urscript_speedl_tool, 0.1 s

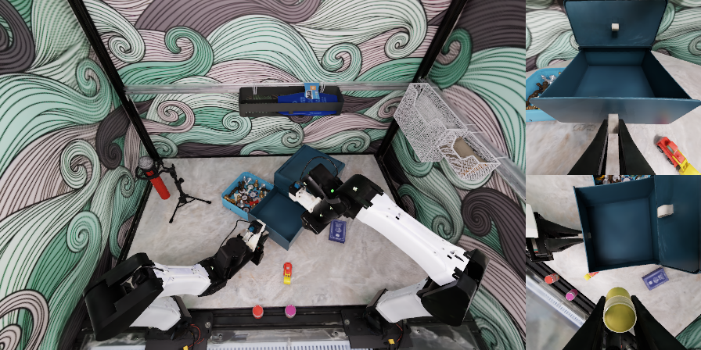R 134 640 364, -22 94 25, 73 -1 69, 33. L -6 758 377, 59 33 73, 78 0 -63, 13. Camera 871, -1 76 65, 100 1 0

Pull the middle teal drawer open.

speedl(in_tool([0.068, -0.005, 0.056, 0.00, 0.00, 0.00]), a=5) # right
rq_move(255) # right
speedl(in_tool([0.009, 0.002, -0.004, -0.02, -0.09, -0.02]), a=5) # left
rq_move(168) # left
